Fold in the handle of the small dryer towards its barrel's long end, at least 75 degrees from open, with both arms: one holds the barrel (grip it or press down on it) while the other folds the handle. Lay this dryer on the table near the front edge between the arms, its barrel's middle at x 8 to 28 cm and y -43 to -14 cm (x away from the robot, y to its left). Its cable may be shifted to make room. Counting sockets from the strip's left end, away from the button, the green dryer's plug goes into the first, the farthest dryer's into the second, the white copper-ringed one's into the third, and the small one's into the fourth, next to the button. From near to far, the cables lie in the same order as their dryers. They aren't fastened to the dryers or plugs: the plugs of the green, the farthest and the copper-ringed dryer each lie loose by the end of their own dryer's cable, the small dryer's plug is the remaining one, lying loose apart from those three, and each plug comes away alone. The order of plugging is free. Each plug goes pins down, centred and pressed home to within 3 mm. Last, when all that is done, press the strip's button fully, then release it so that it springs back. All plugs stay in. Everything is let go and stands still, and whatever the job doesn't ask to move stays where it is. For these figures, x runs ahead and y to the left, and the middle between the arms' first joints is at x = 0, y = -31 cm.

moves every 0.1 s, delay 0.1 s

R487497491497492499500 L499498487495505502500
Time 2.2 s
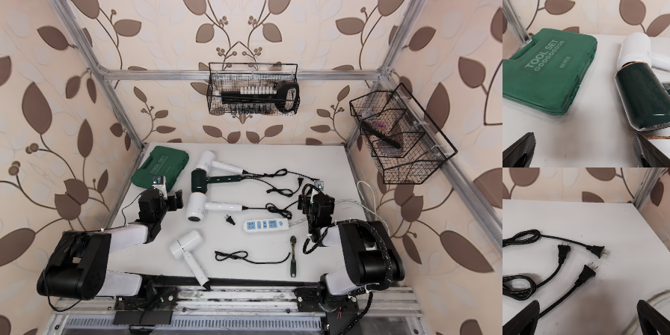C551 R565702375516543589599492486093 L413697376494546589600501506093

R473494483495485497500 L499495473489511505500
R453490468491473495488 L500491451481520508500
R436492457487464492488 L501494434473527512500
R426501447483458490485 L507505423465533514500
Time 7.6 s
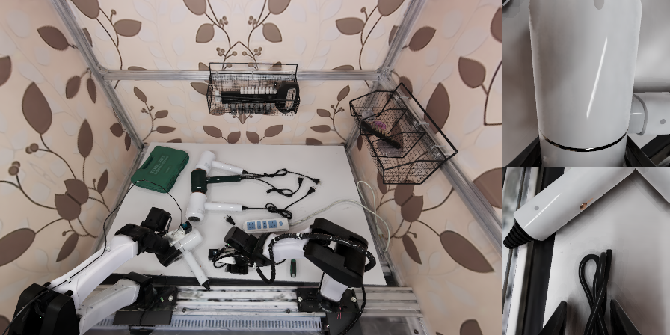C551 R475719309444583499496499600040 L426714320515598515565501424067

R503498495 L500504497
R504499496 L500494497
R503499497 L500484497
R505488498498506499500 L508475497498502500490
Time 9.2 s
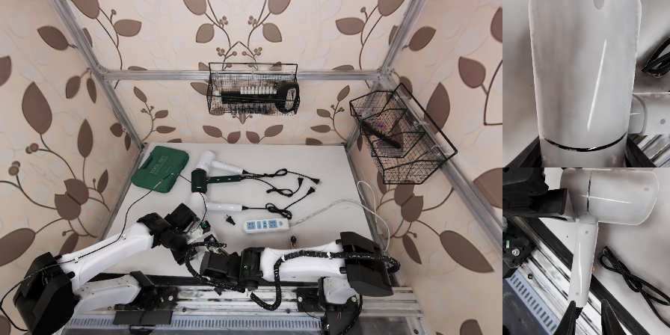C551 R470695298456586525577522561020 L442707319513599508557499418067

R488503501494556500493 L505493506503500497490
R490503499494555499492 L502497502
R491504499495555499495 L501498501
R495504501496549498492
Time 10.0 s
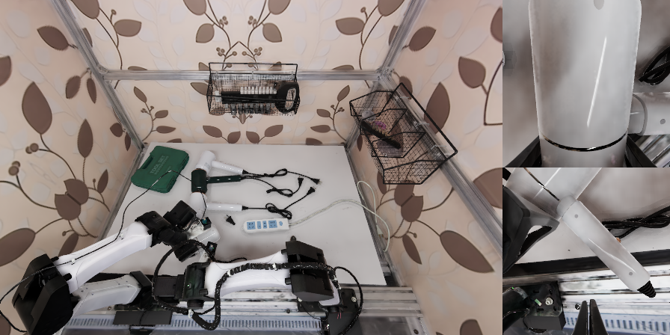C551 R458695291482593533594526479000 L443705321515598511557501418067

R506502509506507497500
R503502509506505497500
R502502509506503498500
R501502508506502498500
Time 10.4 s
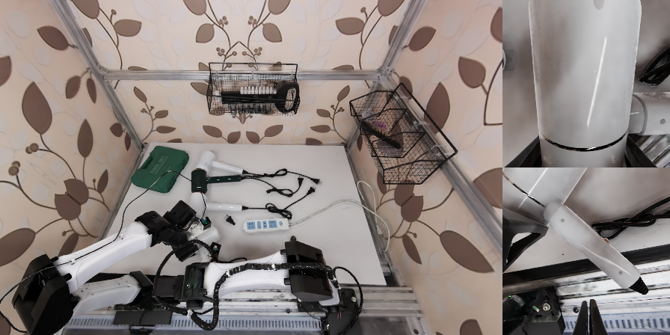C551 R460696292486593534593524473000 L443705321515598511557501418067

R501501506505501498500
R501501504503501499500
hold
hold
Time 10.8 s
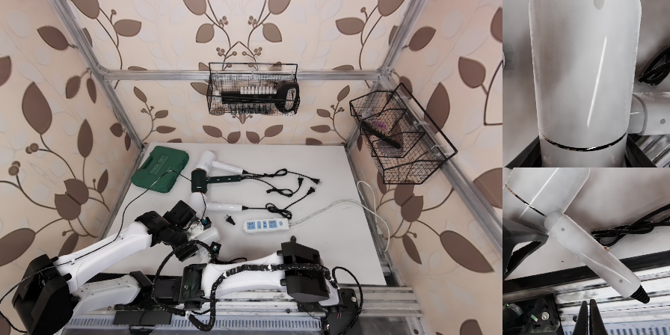C551 R460696293488591539593524473000 L444705321516598511557500418067

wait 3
R498509496
R495519494
R495529494
R497538495
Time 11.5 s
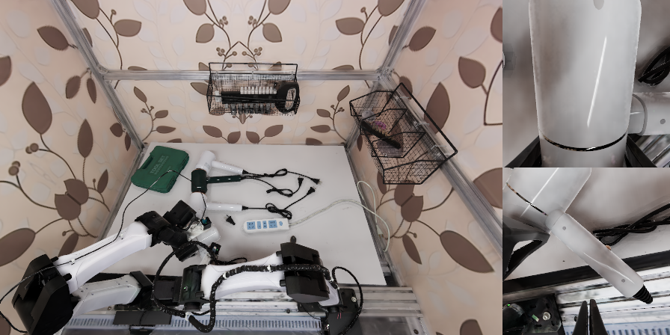C551 R460698293487591539593525473000 L444705321516598511557500418067

R505534501
R510526505
R515515509
R516503513499500504500
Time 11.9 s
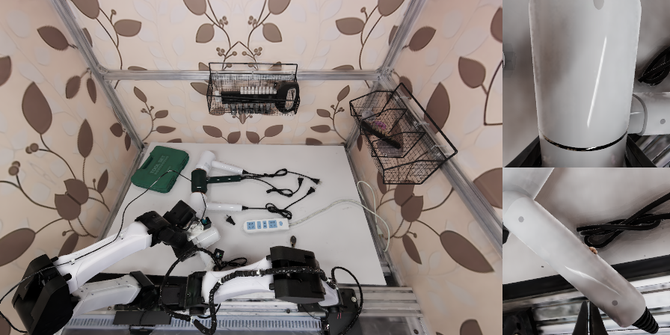C551 R463710292491591539594521473000 L444705321516598512557500418067

R518493516499499504500 L499500498
R521491520 L498501495
R523494522 L496503494497501502490
R523497523 L496503493497501503490
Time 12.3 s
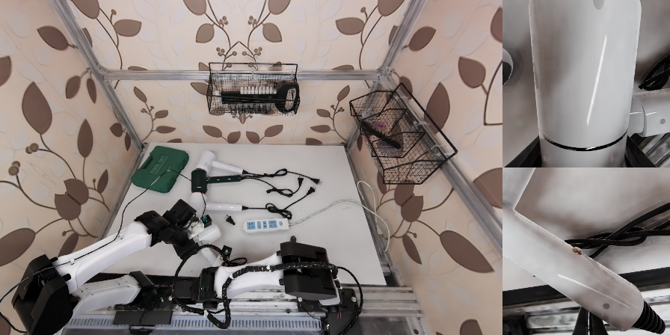C551 R468709296488591539593524473000 L445704323518597514558501418067

R521498525 L496503494497501503490
R519498526 L497503495498501502490
R516498528 L497503496
R513497529 L498502497
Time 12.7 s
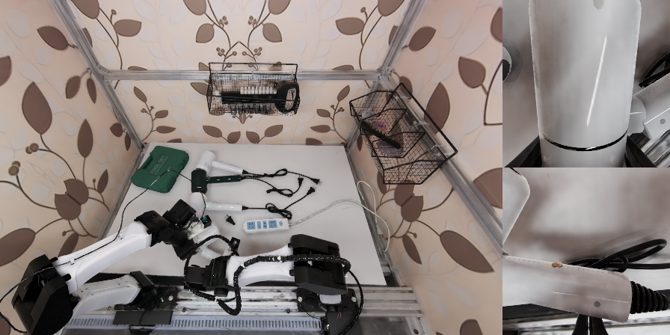C551 R474710303488591539593524472000 L444704322517598513558501418067

R509497529 L499502498
R506497528 L499502498
R503496523 L499502498
R501496520 L500502498
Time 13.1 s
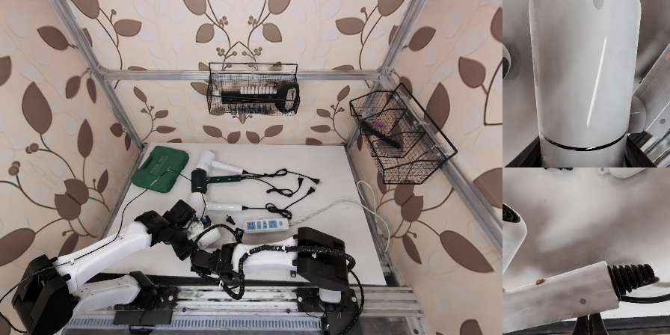C551 R477710311490592538593522472000 L444704322516598513558501418067

R500496517
R499496516
R498495513501499503500
R497495513501499503500
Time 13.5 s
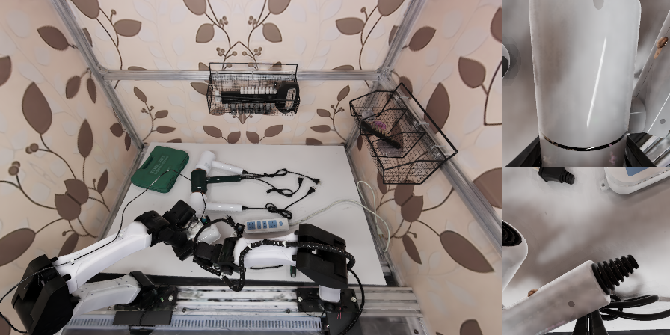C551 R478710315490592538594521473000 L444704322516598512558501418067

R496495513501500503500
R495495515501500503500
R494495515501500504500
R493495512501500504500
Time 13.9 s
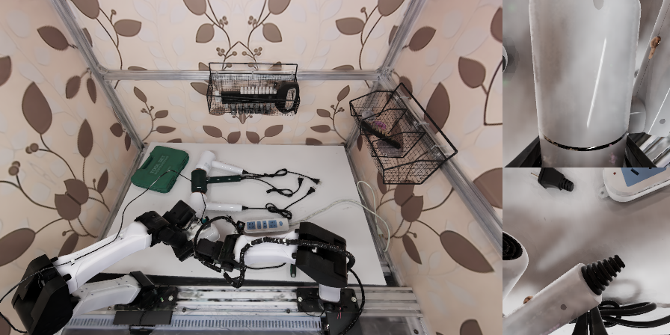C551 R479710317491592538594520473000 L443705321515598512558501418067

R492495510501499504500
R492495508501499504500
R491495508501500504500
R491495507501500504500
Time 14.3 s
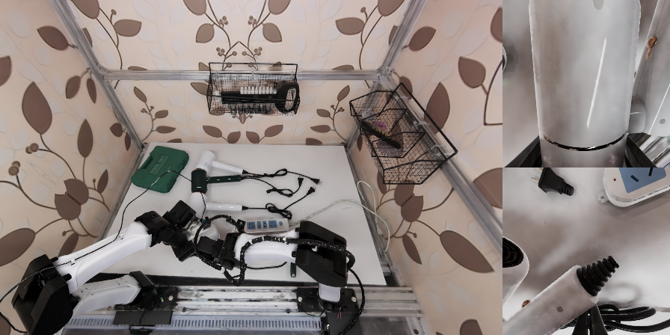C551 R479710318491592538594520473000 L443705321515598512557501418067

R491495507501500504500
R492496506501500504500
R492497504501500504500
R493497502500500503500
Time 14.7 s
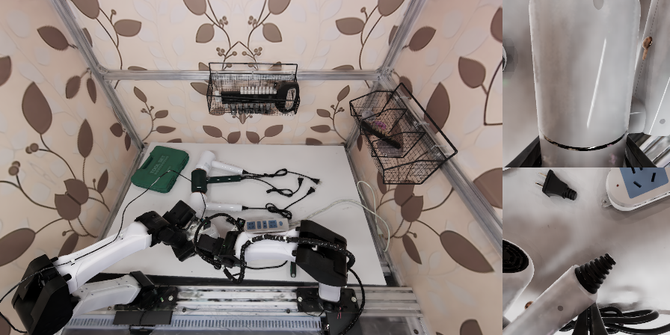C551 R479709319490592538594521473000 L443705321515598511557501418067

R495498501
R497499500
hold
hold
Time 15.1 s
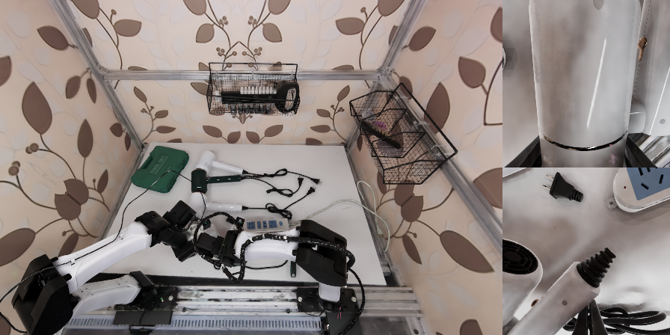C551 R477709320488592539593523473000 L443705321515598511557501418067

hold
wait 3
R505489496
R509478493
R526465504500499498514 L501506502
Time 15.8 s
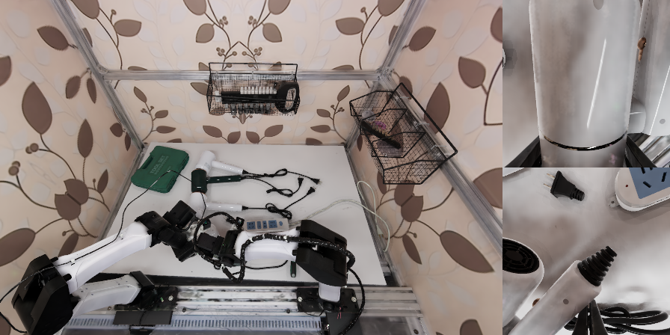C551 R477708320488592538593523473000 L443705321515598511557500418067

R542454516499499497507 L500513502
R556463537499498495507 L498520503
R564481549498497491500 L498521504
R567501551496495488508 L500515508503499500490
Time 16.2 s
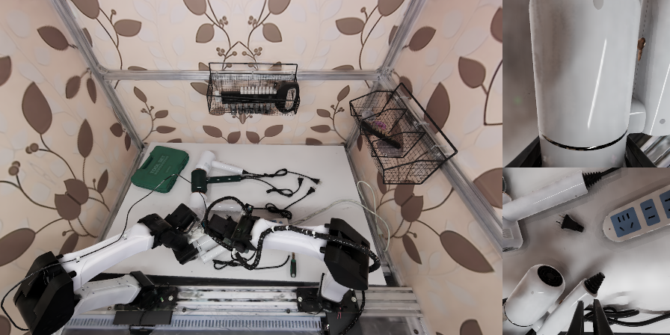C551 R486695330485590541591529471008 L443710319516598508557497418067

R566511547494492486506 L501510511505499500490
R561511546494490488509 L502508512505499500490
R556507547495489491506 L500508511505499500490
R552507549495489493509 L498506509504499501490
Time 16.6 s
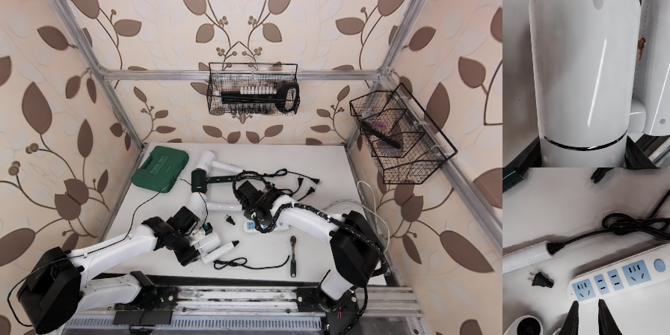C551 R507696351495592539593519468018 L444713319517598508556497417067

R548507551495489493506 L496505507503499502490
R545508554495489494509 L495504506502499503516
R544508554495489495506 L494504505502498503516
R544509554496490496509 L494504505502498503515
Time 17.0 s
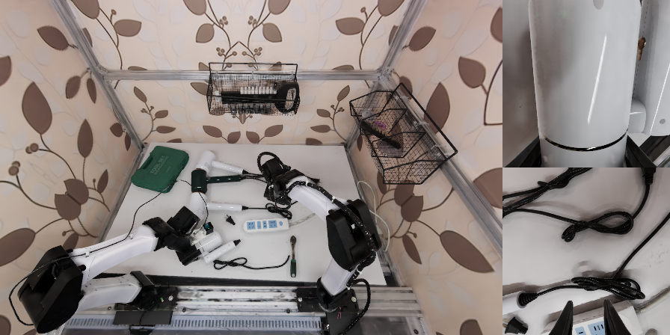C551 R526697372500593537594512469029 L445714320519598510556497417074

R544510554496490496506 L492504503501498504500
R544511554495490496509 L490493500501498504500
R544512554495491496506 L488481498500499504500
R543516550494491496510 L487468496500499503500
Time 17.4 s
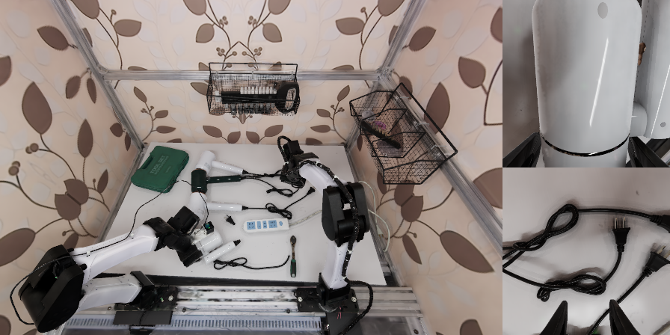C551 R543699394503593538596508472039 L445714320519598510556497417082

R541520545493492497507 L488457498
R528526528492493497500 L487457496501499503500
R516530514492493498500 L485461492499499504500
R503524497492494499500 L485476491498499505500
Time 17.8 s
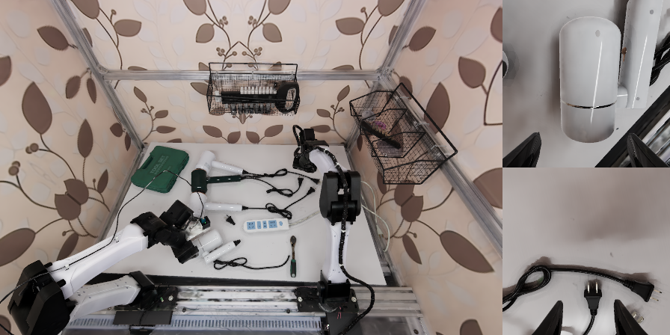C551 R559704413506592538597504474047 L444702321520597513556499417082

R495515493493495500500 L487487493497499505500
R493507492495497501500 L490495495498499504500
R493504493496498502500 L492495498499499503500
R493506492495498502500 L494495501
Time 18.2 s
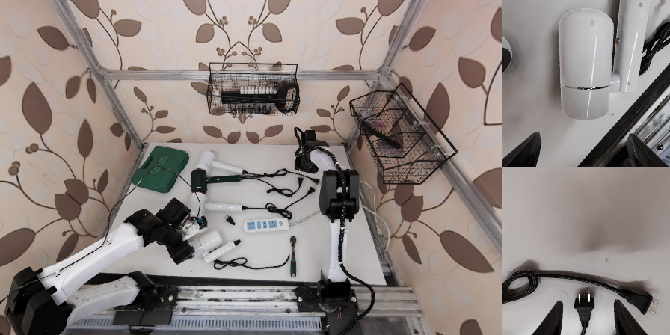C551 R561707413507593536597502477047 L442698319518598510556498417082

R493506492495498502500 L495494502
R494506493496498501500 L497495502
R495505494497499501500 L498496501
R496505496 L499498500
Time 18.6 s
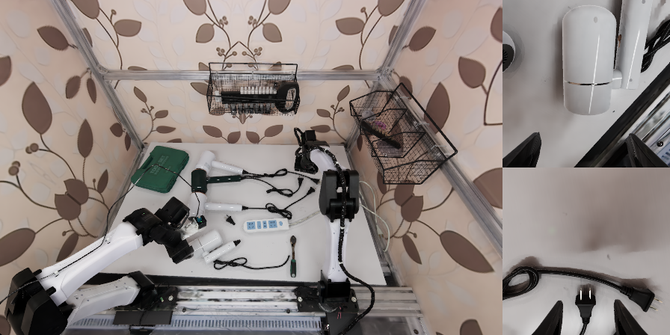C551 R560708412505594534597502478047 L441697319517598510556499417082

R497504497
R499503498
R500502499
hold
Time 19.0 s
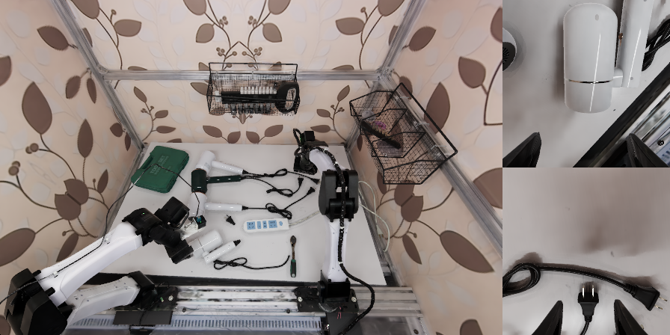C551 R559708412505595532598503478047 L441697319516598510556499417082

hold
R499510497498500500500
R498517495496500500500
R498517495496500500500
R498518495496500500500
R499515496497500500500
R499511497
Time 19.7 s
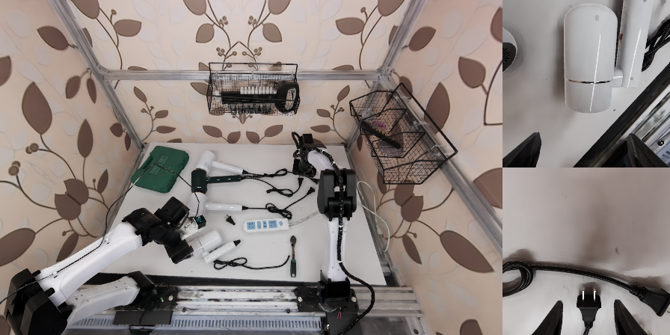C551 R558713410505596528598501479047 L441697319516598510556499417082

R500511497498500500500
R499510498
R500510499498500500500
R499510499
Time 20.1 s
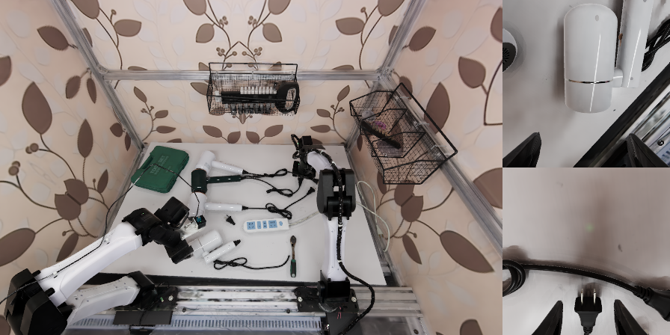C551 R558716409505596526598501479047 L441697319516598510556499417082

R499510499498500500500
R500508500
R500505500
R500502501
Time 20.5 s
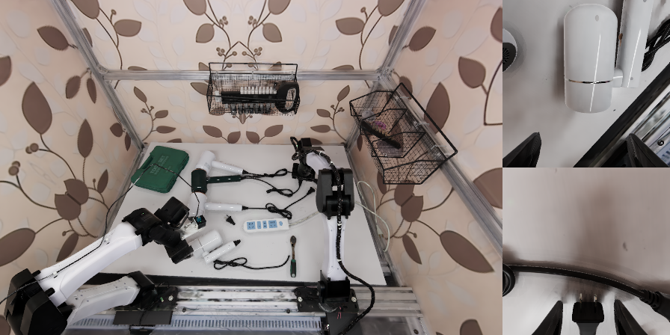C551 R558719408505597523598500479047 L441697319516598510556499417082

hold
hold
hold
R500501501500500500471 L510495509503501497496
R500501500500500500471 L520491517505503495500
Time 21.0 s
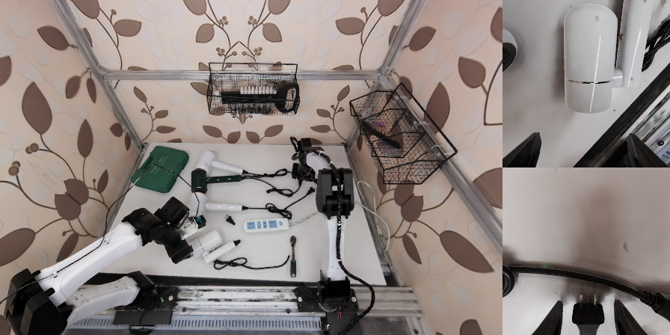C551 R558719409505597524598500479041 L441697319516598511556500417081

R500501500500500500484 L537483532509506491489
R500501500500500500492 L549480542512508488491
R500491502502500500492 L558477549514509486487
R500481504504500500492 L563475552516510484491
